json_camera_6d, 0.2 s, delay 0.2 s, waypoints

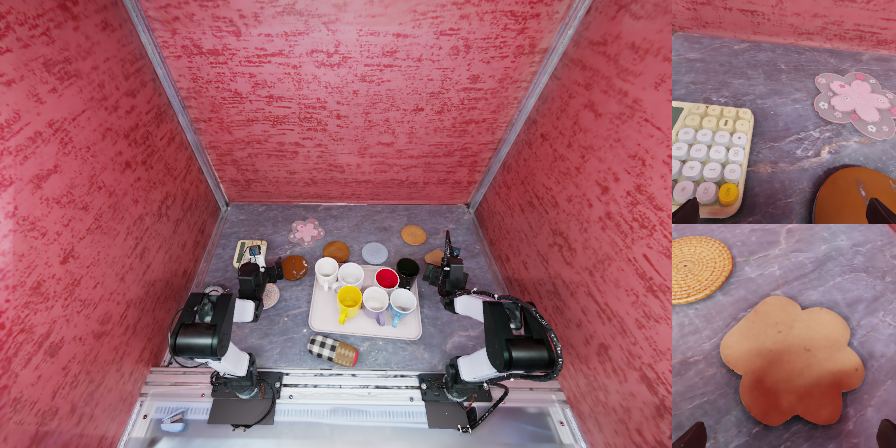R 393 174 993, 25 -17 95, 95 24 -20, 95. L -254 136 989, 1 -48 88, 100 -8 -6, 95. Camera 928, 0 -64 -76
{"right": {"position": [0.393, 0.174, 0.993], "rotation": [0.195, -0.956, -0.218, 0.950, 0.239, -0.202], "gripper": 0.095}, "left": {"position": [-0.254, 0.136, 0.989], "rotation": [-0.095, -0.876, -0.473, 0.995, -0.077, -0.057], "gripper": 0.095}}

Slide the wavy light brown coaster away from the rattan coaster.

{"right": {"position": [0.396, 0.178, 0.997], "rotation": [0.228, -0.957, -0.181, 0.935, 0.267, -0.235], "gripper": 0.095}, "left": {"position": [-0.254, 0.136, 0.989], "rotation": [-0.095, -0.876, -0.473, 0.995, -0.077, -0.057], "gripper": 0.095}}
